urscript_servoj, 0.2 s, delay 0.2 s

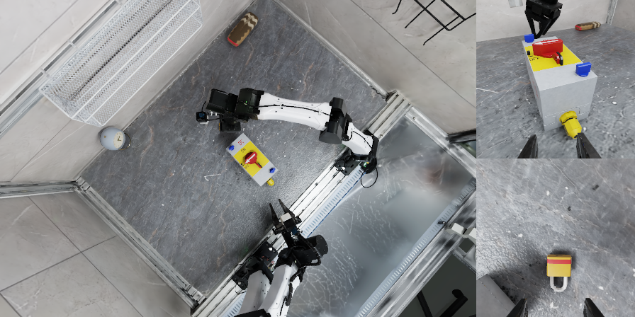R joints 31 139 130 -64 -5 -16, 463 -16 93, 22 24 -95, 73 -68 0, 45. L joints -101 71 15 8 -75 -46, 119 78 115, 91 -35 -20, -36 -93 -1, 32. Camera 289 91 928, 5 -5 -100, -73 -68 0
servoj([0.5357, 2.4210, 2.2741, -1.1088, -0.0929, -0.2732]) # right
rq_move(134) # right
servoj([-1.7555, 1.2352, 0.2591, 0.1423, -1.3044, -0.8108]) # left
rq_move(169) # left

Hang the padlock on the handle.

servoj([0.5255, 2.4204, 2.1811, -1.0155, -0.0801, -0.2674]) # right
rq_move(133) # right
rq_move(170) # left
